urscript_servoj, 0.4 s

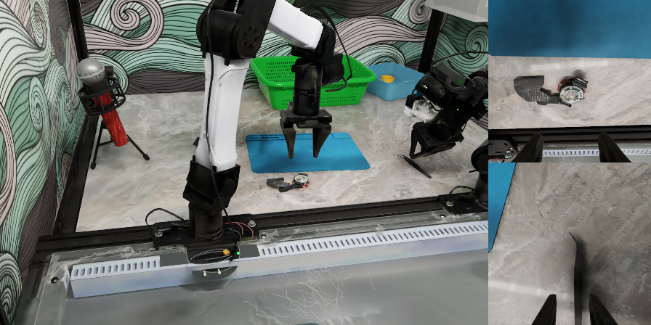R joints 36 42 22 -44 11 24, 162 -228 47, 45 9 -89, 18 -98 -1, 31. L joints -53 99 73 -70 7 -49, 150 69 83, -17 3 -98, -7 -100 -2, 52. Camera -662 364 557, 84 -17 -51, -18 -98 2
servoj([0.6335, 0.7392, 0.3771, -0.7754, 0.1877, 0.4248]) # right
rq_move(171) # right
servoj([-0.9278, 1.7349, 1.2718, -1.2297, 0.1237, -0.8536]) # left
rq_move(114) # left

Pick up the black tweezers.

servoj([0.6348, 0.7296, 0.3558, -0.7406, 0.2214, 0.4389]) # right
rq_move(174) # right
servoj([-0.9080, 1.7629, 1.2187, -1.1592, 0.1599, -0.8853]) # left
rq_move(115) # left
